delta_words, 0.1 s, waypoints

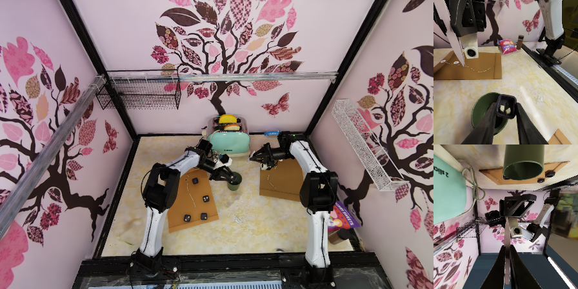R 167 693 512, -98 20 -4, 4 3 -100, 9. L 62 771 459, 89 36 -28, -27 -8 -96, 31. Camera 907, 0 76 65, 100 0 0

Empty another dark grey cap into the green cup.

R right 22 down 2 away 8 tipnear 2 cw 3 tipleft 1 close 9 L right 5 away 13 ccw 6 close 11
